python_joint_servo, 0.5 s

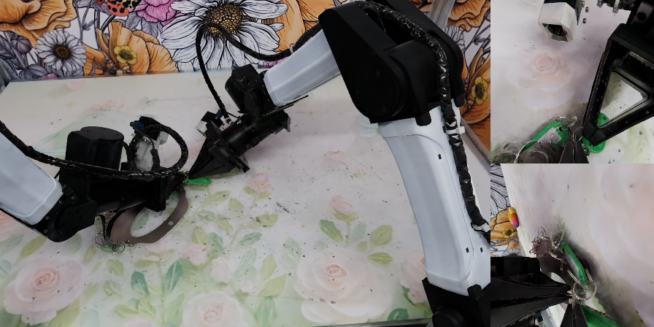R joints 28 130 84 -25 -57 26, 330 38 29, -25 81 -52, 9 -52 -85, 1. L joints -32 103 25 47 11 -9, 320 71 27, 63 -59 -50, -57 -79 22, 3. Camera -137 -39 512, 71 -3 -71, -6 -100 -2
right.servo_j([0.496, 2.276, 1.461, -0.444, -0.995, 0.457])
right.gripper.move(0.001)
left.servo_j([-0.552, 1.802, 0.440, 0.828, 0.188, -0.161])
left.gripper.move(0.003)

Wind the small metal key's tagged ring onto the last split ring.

right.servo_j([0.519, 2.307, 1.507, -0.372, -0.990, 0.481])
right.gripper.move(0.000)
left.servo_j([-0.506, 1.808, 0.393, 0.945, 0.167, -0.157])
left.gripper.move(0.000)
